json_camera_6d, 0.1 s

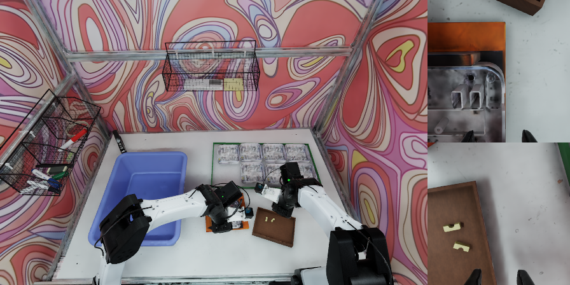R 250 246 845, -5 47 88, 48 -76 44, 27. L 47 312 830, 28 62 73, 6 75 -66, 38. Camera 873, -3 -66 -75
{"right": {"position": [0.250, 0.246, 0.845], "rotation": [-0.877, -0.441, 0.189, 0.478, -0.763, 0.436], "gripper": 0.027}, "left": {"position": [0.047, 0.312, 0.830], "rotation": [0.957, -0.235, -0.173, 0.064, 0.749, -0.659], "gripper": 0.038}}

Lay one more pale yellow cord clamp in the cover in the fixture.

{"right": {"position": [0.250, 0.245, 0.845], "rotation": [-0.877, -0.441, 0.189, 0.478, -0.763, 0.436], "gripper": 0.028}, "left": {"position": [0.035, 0.284, 0.795], "rotation": [0.936, -0.322, -0.143, 0.163, 0.754, -0.636], "gripper": 0.038}}
